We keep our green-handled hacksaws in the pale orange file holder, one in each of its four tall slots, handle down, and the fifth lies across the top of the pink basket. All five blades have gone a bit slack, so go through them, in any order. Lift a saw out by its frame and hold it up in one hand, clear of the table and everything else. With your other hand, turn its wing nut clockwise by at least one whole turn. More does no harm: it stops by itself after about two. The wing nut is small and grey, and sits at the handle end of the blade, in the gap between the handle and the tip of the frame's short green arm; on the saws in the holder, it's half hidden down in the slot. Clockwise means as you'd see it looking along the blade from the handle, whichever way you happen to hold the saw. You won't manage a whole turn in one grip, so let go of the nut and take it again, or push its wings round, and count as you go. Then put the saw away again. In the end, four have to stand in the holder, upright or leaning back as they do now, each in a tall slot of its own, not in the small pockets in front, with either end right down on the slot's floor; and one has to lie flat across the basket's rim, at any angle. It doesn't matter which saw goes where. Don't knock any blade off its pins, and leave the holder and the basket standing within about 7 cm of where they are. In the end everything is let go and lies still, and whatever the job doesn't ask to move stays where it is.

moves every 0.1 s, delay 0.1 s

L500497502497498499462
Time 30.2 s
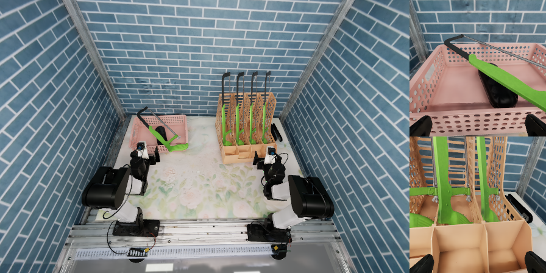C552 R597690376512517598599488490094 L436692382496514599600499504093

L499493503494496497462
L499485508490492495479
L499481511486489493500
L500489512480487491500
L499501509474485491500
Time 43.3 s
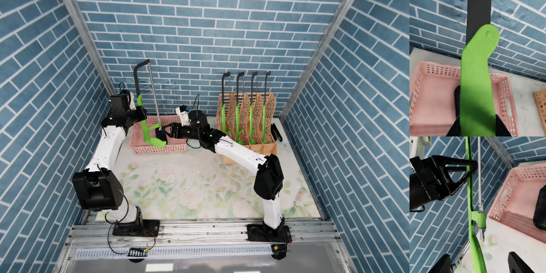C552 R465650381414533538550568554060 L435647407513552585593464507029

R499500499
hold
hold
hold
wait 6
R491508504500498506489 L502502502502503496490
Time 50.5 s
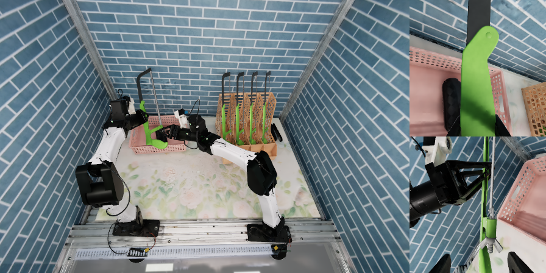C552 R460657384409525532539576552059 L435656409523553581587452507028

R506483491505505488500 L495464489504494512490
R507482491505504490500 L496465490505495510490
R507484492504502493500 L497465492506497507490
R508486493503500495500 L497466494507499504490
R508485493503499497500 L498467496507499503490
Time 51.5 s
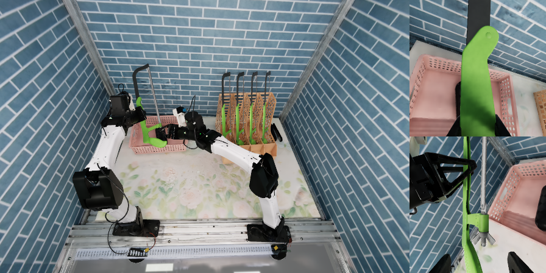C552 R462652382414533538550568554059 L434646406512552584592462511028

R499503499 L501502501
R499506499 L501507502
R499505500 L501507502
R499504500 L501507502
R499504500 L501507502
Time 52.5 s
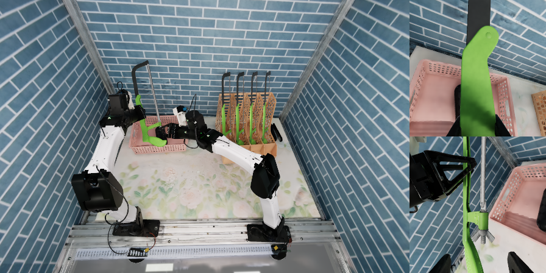C552 R462651381413533538549568555059 L434646406512552584592462510028

R499504501 L500502500
R500504501
R500504501
R494507504496500502490 L499499499499498502490
R489511508493498505490 L498497497498497505490
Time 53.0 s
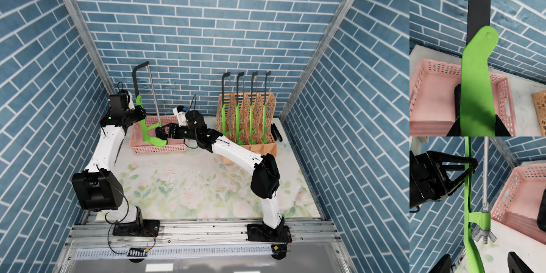C552 R462651381413533538549568555057 L434647406512553584592462510028

R484512511494500503491 L497495497498496507490
R481509511497501501500 L495494496498495508490
R486499507499502501492 L493492497499495506490
R494494504500502501493 L493491498500496505490
R497495501 L494491499500496503490
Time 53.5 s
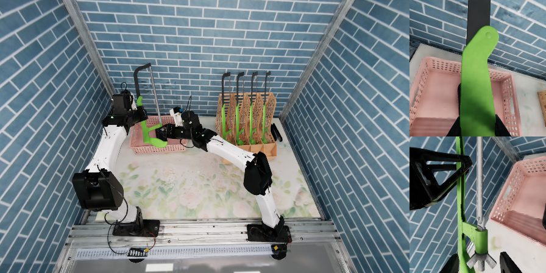C552 R457656384412533535547571551040 L435648405508555583594467513028

R498498501 L495490499501497503490
R498498501 L496490499501498502490
R498498501 L496492500
R498499501500501500494 L497495499
R499502500499500499494 L498499499
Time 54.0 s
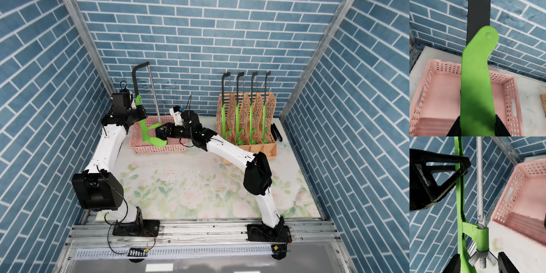C552 R457654384412532536547572551037 L434645405505555584594469515028

R499504500
R500504500
hold
hold
R500499500501500500466
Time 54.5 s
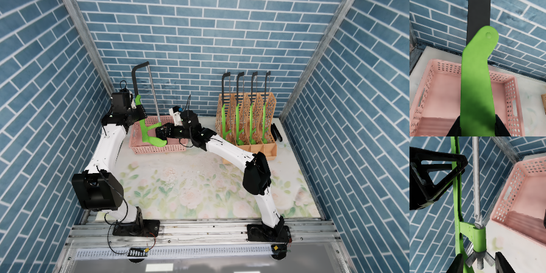C552 R456655384413534536548572550034 L434645405505555583594469515028

R500499500501500500466
R500499500501500500478
R500498500501500500479
R500499500501500500479
R500498499499497505490 L502503502501503495490
R500498499498495510490 L503506504503505490490
R500498499497492516490 L507510507505509484490
R500497498496489520490 L510513508506511480490
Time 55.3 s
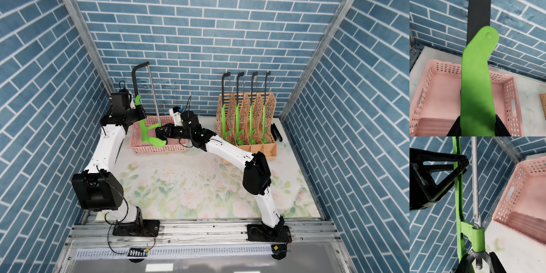C552 R456656384411531534545574550022 L433647405508555583594467513028

R501492497496487522490 L513509510508513477490
R502488498496487524490 L515504511509513476490
R501488499496487525490 L517504512509514475490
R501490499496487525490 L517506513509514475490
R502491498495488524490 L519508512508515475490
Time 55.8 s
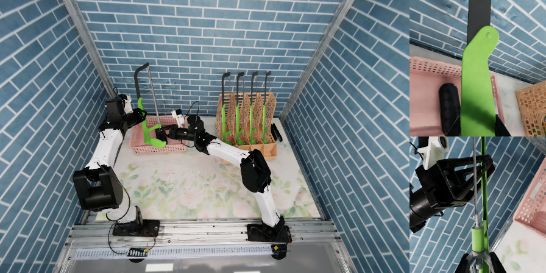C552 R455657384402507519516586549022 L435652408532543585582443498028

R503490497494488525490 L520506510508515474490
R504488497494488525490 L522503509508515474490
R505487497494488525490 L522501507508515474490
R505487496495490522490 L520499506507513477490
R505486496496491519490 L517496504506511480490
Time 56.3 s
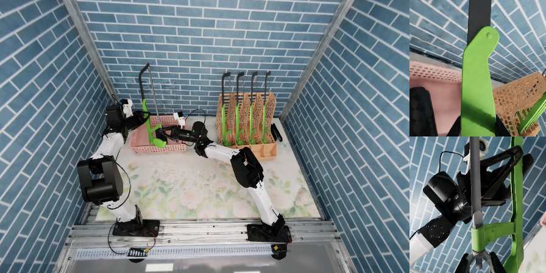C552 R455658384402482506486590542022 L439657412552526581563425483028

R504486496497493515490 L514493502505509484490
R504487497498495511490 L510493500504506488490
R503491498499497506521 L507496499502504492490
R502496499499498503521 L504500499501502495490
R502499500499499502518 L502503500500502496490
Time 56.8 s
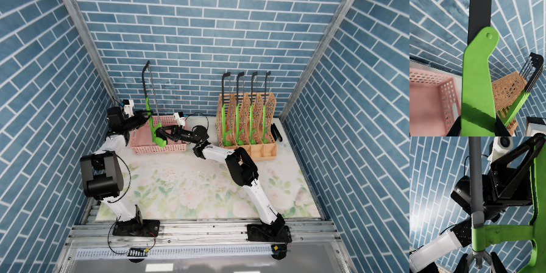C552 R455654383405470501473588539041 L441654412560514579553419474028

R501500501 L503507499498502497490
L503509498497502497490
L503510498497501498490
R504501501502503495512 L499506497497499502490
R507501500504506489512 L496500497498497506490
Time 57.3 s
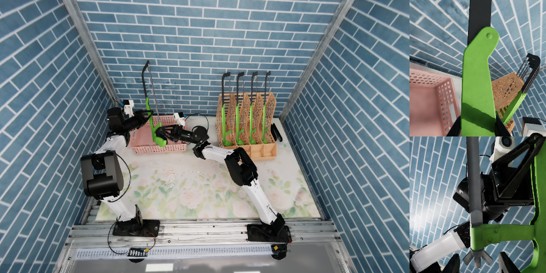C552 R455654383405469501471588538044 L442655412561513578551418475028

R512502500506509483513 L493495496498495510490
R517494497508511481507 L490490495499493513490
R515483497509508487500 L492483495501494512490
R515485499510510486500 L491474494503493513490
R513494501508511484500 L491470494504493514490
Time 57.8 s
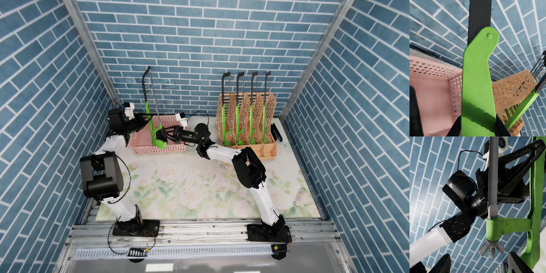C552 R458654381401485507489588546060 L440659411555524580558421483028

R511503502505510484500 L493473494504494513490
R509499501505509484500 L494474494503494513490
R507497500506509484500 L495476493503495513490
R506496499506509484500 L495477493502495512490
R505491497507509485500 L495475493503495512490
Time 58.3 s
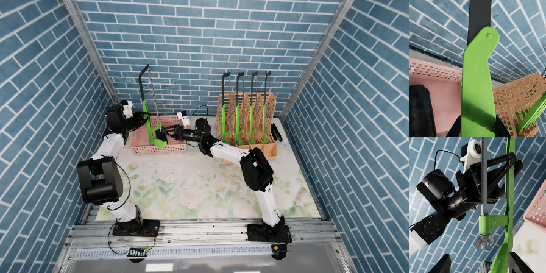C552 R461657383402503517511586549060 L438657410547531583568428488028

R503486494508508486500 L495474493503495512490
R503483494507506490500 L497474494504496510490
R504483495506504494500 L498475494504497508490
R506484496505502497500 L499477495504498506490
R506485496504501499500 L499477496505499505490
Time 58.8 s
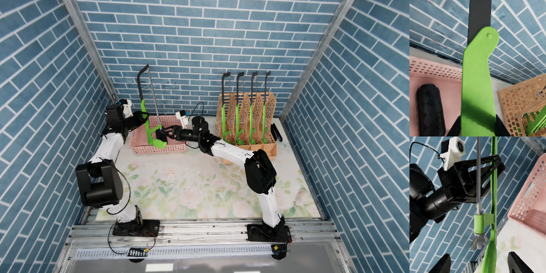C552 R460658383404514523524582551060 L436656409541535584573432493028

R505482496504501500500 L500475496505500505490
R505481496504501500500 L501474497506500504490
R505482495503501501500 L501476497506500504490
R503486496 L501483498504500502490
R501495497 L500494499
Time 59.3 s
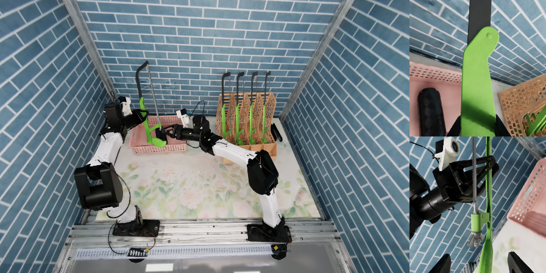C552 R462652382404513525525580554060 L437649408540532586576436489028

R499505499 L499504501
R498509500 L499508501
R498509500 L499507501
R499509500 L500506501
R499509501 L500505501
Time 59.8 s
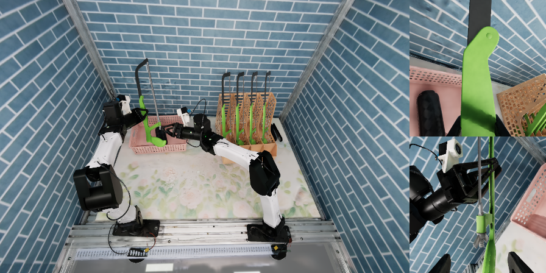C552 R462651382404512525524580555060 L437649408540533586576436489028

R499508501 L500505501
R499506501 L500505501
R499505501 L500505501
R499505501 L500505501
R499505501 L500505501
R499505501 L500505501
R499505501 L500504501
R499504501 L500503500
